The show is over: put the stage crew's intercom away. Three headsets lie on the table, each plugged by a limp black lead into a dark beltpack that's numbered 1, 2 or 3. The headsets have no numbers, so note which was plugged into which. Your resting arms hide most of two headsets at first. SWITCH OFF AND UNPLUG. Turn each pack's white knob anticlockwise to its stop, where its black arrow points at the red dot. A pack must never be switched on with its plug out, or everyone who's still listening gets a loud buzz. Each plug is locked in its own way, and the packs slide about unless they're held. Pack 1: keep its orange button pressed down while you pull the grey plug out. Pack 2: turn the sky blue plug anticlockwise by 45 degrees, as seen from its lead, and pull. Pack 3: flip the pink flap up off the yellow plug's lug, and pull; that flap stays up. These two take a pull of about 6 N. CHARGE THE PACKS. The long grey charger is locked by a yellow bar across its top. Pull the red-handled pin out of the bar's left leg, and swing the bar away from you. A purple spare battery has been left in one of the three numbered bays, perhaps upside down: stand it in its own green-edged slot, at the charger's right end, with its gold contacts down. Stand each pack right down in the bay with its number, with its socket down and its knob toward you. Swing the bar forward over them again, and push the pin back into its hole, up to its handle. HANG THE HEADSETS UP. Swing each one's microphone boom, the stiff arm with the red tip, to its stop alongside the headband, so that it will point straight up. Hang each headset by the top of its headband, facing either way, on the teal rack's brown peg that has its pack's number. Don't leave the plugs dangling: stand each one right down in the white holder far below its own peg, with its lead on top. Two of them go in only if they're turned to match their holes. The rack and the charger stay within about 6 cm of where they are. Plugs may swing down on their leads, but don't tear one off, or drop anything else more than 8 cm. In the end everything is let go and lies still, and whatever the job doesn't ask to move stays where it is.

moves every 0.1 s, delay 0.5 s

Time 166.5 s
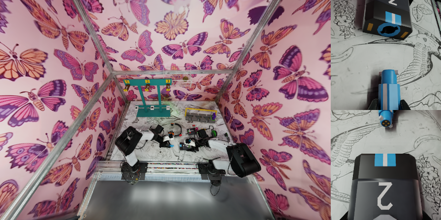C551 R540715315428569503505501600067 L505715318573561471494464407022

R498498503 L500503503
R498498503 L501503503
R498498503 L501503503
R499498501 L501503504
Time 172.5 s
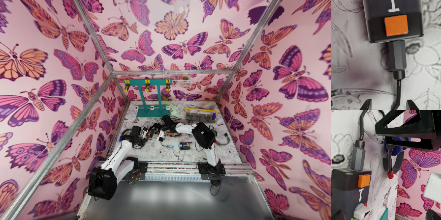C551 R464695343410542492458409497083 L443706327513594531589503455035

R497504501 L508494506504501495500
R499501501 L506496503502501496500
L504498501
L502499500
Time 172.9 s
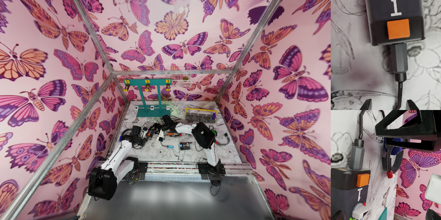C551 R464696344410542492458409497083 L444705328513593534590503456035

hold
hold
hold
hold
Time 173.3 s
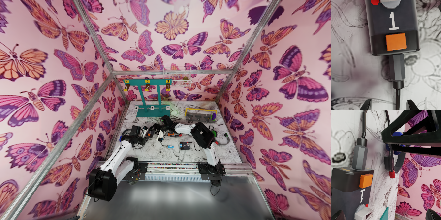C551 R463697344410543494457410496083 L445704330517591537590501456035

R500499500500500500460
R500499500500500500460
R500499500500500500460
R500499500500500500460
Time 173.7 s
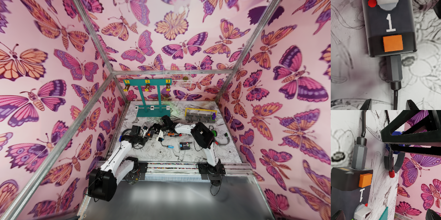C551 R463697344410543494457410496083 L446704330518591537590500456035

R500499500500500500464
R500499500500500500486
hold
hold
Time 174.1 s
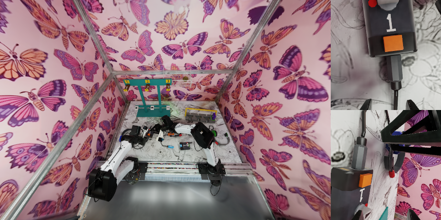C551 R463697344410543494457410496036 L446704330518591537590500456035

hold
R489509497499495500500
R477519494498491500500
R476523493498490499500
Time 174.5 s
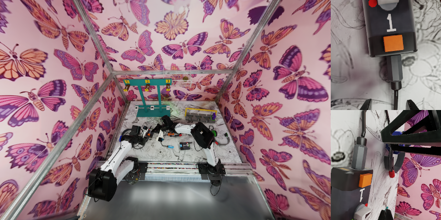C551 R463697344410543494457410496000 L446704330518591537590500456035

R485529489496491497500 L506509504500497500500
R495525489496493497500 L510516507499495500500
R497518493497494498500 L512521509499494500500
R497514494497495499500 L511522508500493500500
R497513494497495499500 L508516508502493500500
R499514493497496499500 L505513509503494500500
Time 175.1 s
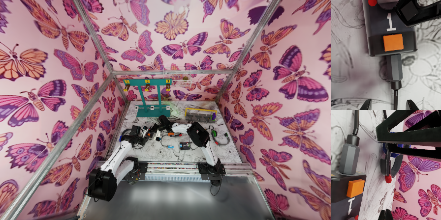C551 R456701344410542488458409492000 L446704330518592536590500457035

R501514494497497498500 L503512509502495500500
R502513494497497498500 L501513507502497500500
R502513495498497499500 L502513505
R501513495498497499500 L502512504
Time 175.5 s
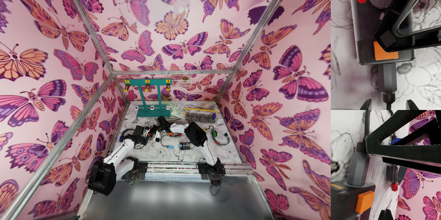C551 R454704344411542485458409491000 L450710331516593534592499460035

R501514495498497499500 L502512504
R501512495498498499500 L502510503
R501509496 L502508502
R501507496 L502506500
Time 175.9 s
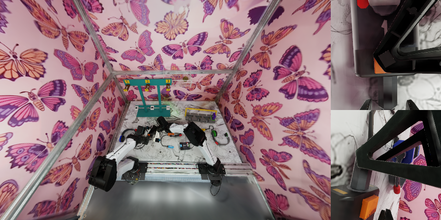C551 R454705344411543484458410492000 L450712333515592536593499463035

R501507496 L501506499
R501507496 L500506498
R502507496 L500506498
R502506497 L500505498
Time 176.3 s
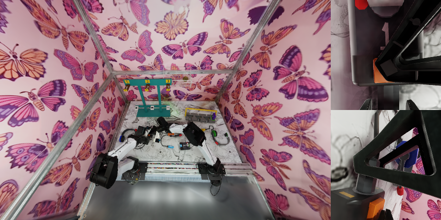C551 R454707344411543484457410492000 L450714335516592537593499464035

R502505498 L500503500
R502505498
R502505498
R502505499
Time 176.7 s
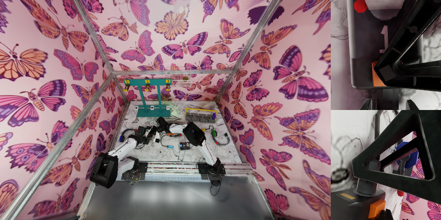C551 R454708343411543483458410492000 L451715334515592537593499463035

R502505499
R502505499
R502504499
R502504499
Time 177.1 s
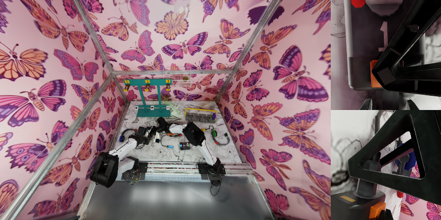C551 R454708343411542482459409492000 L451715335515592537593500464035

R502504499
R502504499
R502504499
R502503499
R501503500
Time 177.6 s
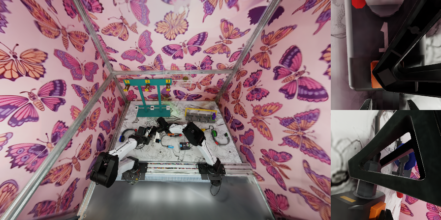C551 R454708343411542482459409492000 L451715335515592537593500464035

R501502500
R501502500
R501502500
R501502500
hold
R506514499497502495500 L501500499499500500473
R510526497495503490500 L501499499499500500473
R514534496494504487500 L501499499499500500486
R517542495493504485500 L501499499499500500490
R517541494492504485500 L501499499499500500490
R516541494492504485500 L501499499499500500490
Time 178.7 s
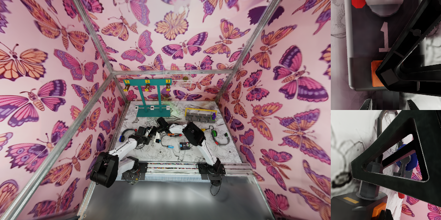C551 R454708342411543482458410492000 L451715335515592537593500464021

R517541497493504485500 L499502494497500501490
R519541500493505485500 L497506488494500502490
R519541501493506485500 L495509483492500502490
R519541502493506485500 L494511478489500503490
R518541501494506485500 L493513475488500503490
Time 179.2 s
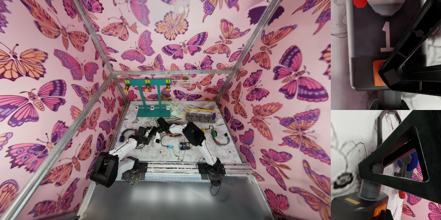C551 R454709342411543482458410493000 L450715335514592538593500464019

R518541502494506485500 L491515470486500504490
R518541503494506485500 L491517468485500504490
R518541503494507485500 L490518465484500505490
R518541504494507485500 L489519462483500505490
R519541505494507485500 L488521459481500505490
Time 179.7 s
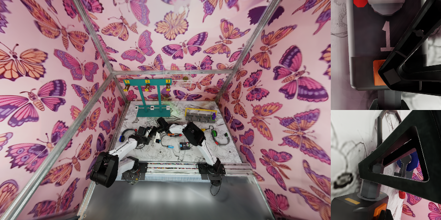C551 R454709342411543482458410492000 L450715334514592537593501464019

R519541505494507485500 L488521459481500505490
R519541505494507485500 L488521459482500505490
R515533502495505488500 L488517461485500504490
R511526500496504490500 L489513462489500503490
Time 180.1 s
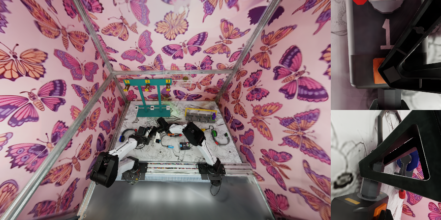C551 R454709342411543482458410492000 L450715334513592537593501464019

R508518499497503493500 L489509465493500501490
R505511499498502495500 L491506471496500500490
R505511500498502495500 L495501485
R503505500499501497500 L498499492501500499490
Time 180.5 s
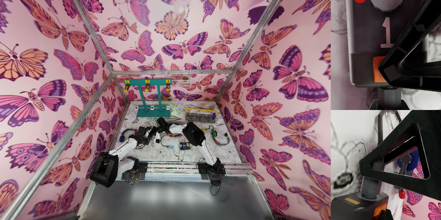C551 R454709342411543482458410492000 L450715333513592536593501464019

R502501501499501498500 L499497497504500498490
R500497501500501500500 L499495499505500498490
R499495501 L500495501505500498490
R500492501 L500497501503500498490
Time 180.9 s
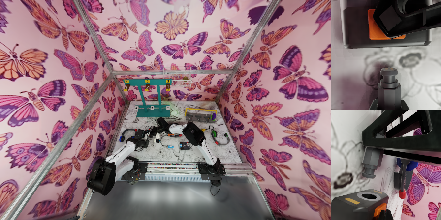C551 R454709342411543482458410492000 L448716325512594532593500464019

R500490501
R500487501
R500484501
R500482501
